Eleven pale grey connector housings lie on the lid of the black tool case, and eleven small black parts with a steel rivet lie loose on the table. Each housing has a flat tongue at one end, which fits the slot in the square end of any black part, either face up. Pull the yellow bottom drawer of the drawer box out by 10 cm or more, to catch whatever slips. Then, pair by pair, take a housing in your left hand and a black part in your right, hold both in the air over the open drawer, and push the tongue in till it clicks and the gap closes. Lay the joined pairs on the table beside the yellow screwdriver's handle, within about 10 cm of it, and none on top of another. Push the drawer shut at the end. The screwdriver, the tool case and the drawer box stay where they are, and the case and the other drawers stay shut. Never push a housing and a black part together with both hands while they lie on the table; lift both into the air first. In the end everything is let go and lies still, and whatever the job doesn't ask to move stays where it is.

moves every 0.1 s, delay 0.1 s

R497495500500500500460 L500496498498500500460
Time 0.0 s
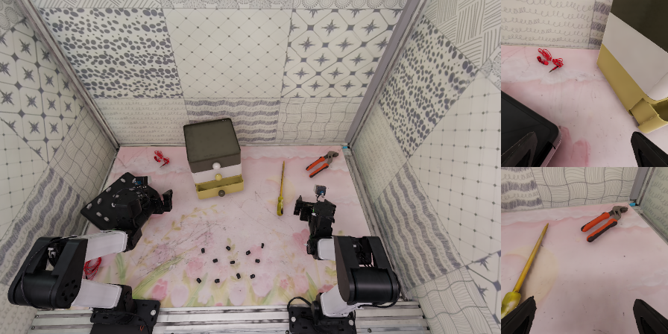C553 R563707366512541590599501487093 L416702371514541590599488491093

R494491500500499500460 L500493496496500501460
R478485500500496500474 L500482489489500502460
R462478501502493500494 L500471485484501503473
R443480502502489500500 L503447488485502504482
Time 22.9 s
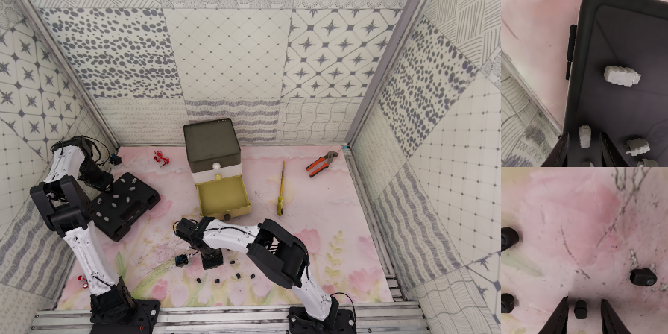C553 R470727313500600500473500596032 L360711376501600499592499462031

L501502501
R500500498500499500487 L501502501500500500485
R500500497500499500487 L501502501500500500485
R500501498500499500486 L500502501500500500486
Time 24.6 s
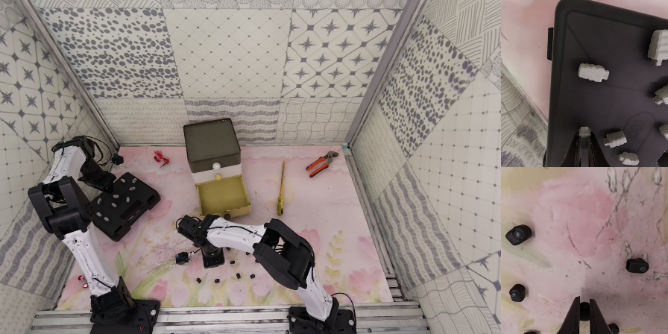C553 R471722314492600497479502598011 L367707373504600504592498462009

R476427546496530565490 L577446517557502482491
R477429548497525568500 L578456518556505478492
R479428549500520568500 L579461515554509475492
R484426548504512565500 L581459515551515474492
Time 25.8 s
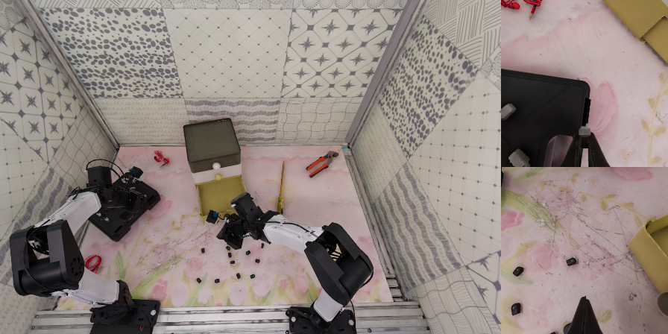C553 R474708328430572504518512598000 L401705365530582548590492457009

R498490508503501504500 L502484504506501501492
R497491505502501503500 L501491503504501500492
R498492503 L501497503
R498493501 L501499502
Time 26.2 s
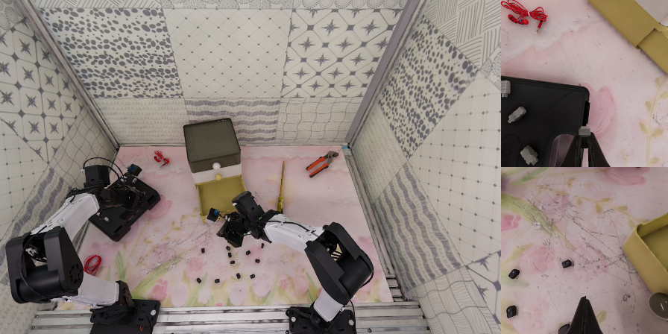C553 R474707329429570506519510598000 L402701365529580552590496456009

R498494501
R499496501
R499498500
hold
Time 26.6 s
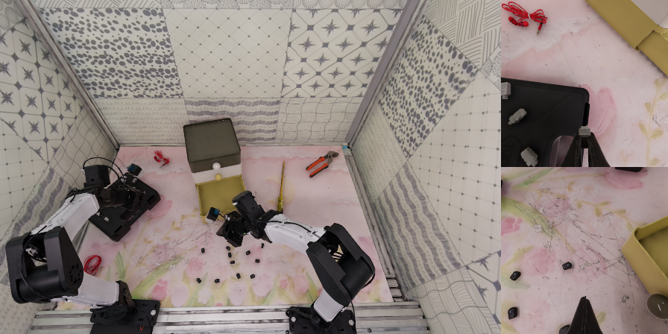C553 R474706330428569507519510598000 L402701366530579553590496456009

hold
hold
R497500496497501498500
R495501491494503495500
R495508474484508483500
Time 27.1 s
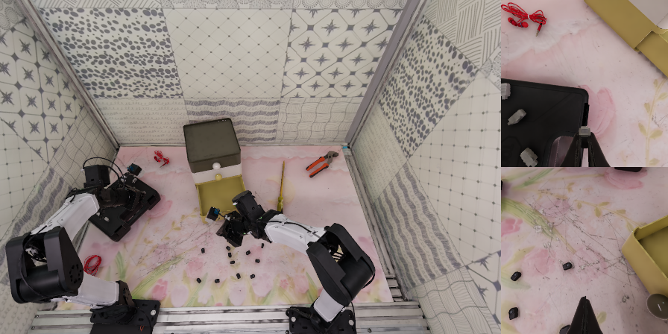C553 R474705330428569506520511597000 L402701366530579553590495456009

R495517457475512471500
R494524445473518460500
R497534441474524451500
R495541442480527449532
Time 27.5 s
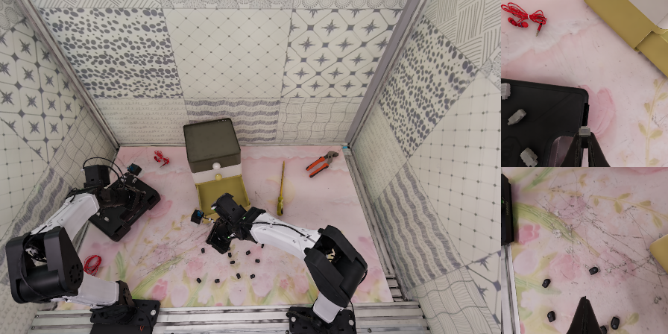C553 R465702318442581498529523593000 L402701366530579553590495456009

R492540446486528450532
R497539458495527457521
R502538468501525462500
R515536482503521469500
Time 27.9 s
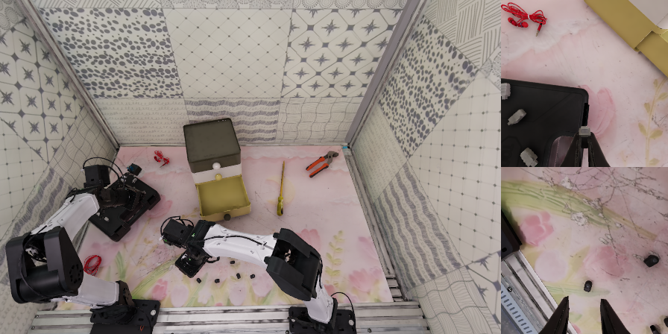C553 R453709301474596494554520582031 L402701366530579553590495456009

R519532493505517474500
R522524501504511481500
R519518503504507485500
R515514501503503489500
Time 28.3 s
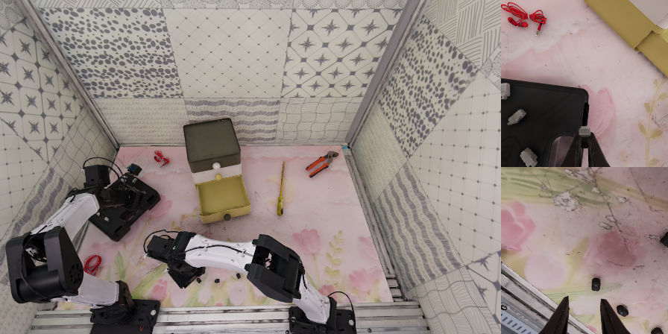C553 R454715297490600497569508572031 L402701366530579553590495456009

R513514501502501490500
R512515500502500491500
R512515500502499491500
R510513499502499492500
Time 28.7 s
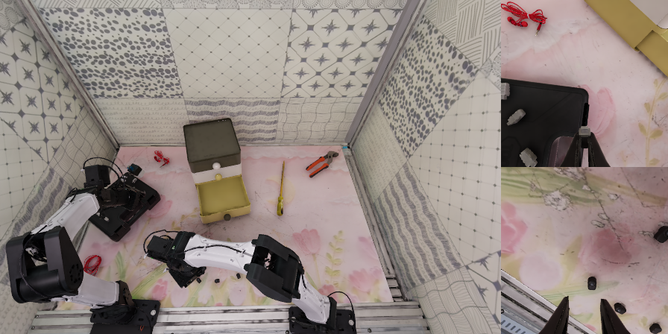C553 R455716298493600499571506571031 L402701366530579553590495456009

R507508499501499495500
R504502499
hold
hold
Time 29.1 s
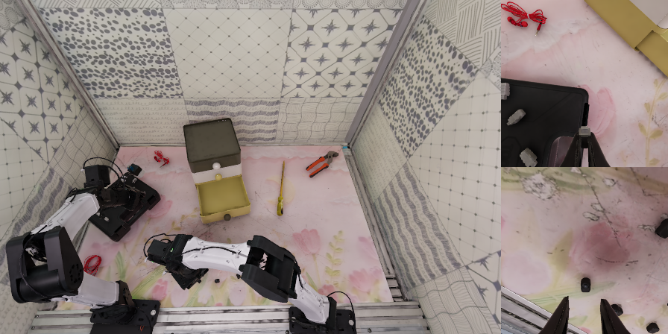C553 R457719298499600500570501571031 L402701366530579553590495456009

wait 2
R500505500499500500500
R501511499
R501511499
R502515499
R501516499
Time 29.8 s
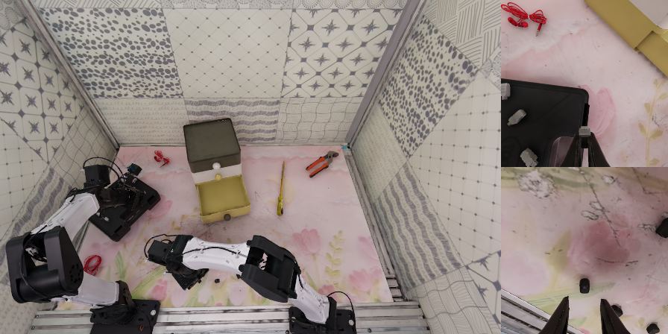C553 R457720298499600500570500571031 L402701366530579553590495456009

R501517499498500499500
R501518499
R501518499
R502518499
